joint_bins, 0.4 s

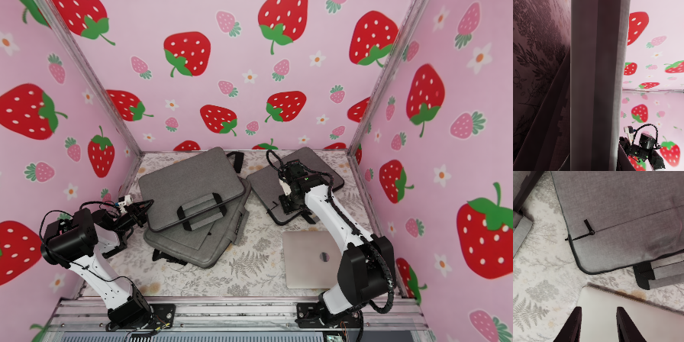R joints 19 90 77 -60 1 0, 327 -199 150, 29 9 -95, 31 -95 1, 35. L joints 33 117 35 70 74 -77, 382 359 90, 75 -66 -5, 3 -5 100, 23. Camera -92 -88 879, 63 1 -78, 0 -100 -2

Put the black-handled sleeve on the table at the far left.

128 128 128 128 128 128 99 129 121 116 142 108 117 0
